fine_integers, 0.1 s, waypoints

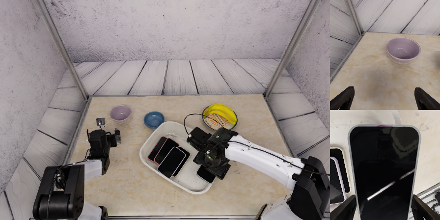R 203 -126 134, 15 -8 -99, -60 -80 -2, 75. L 395 345 120, 91 18 -38, 17 -98 -5, 87. Camera -146 37 885, 66 2 -75, 1 -100 -2
20310,-12599,13399,29405,-9787,2561,7495,39513,34520,11958,-24929,-1709,-16634,8720

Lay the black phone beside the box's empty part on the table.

17875,-17649,13645,29506,-9808,2828,5960,39526,34524,11994,-24918,-1709,-16647,8720
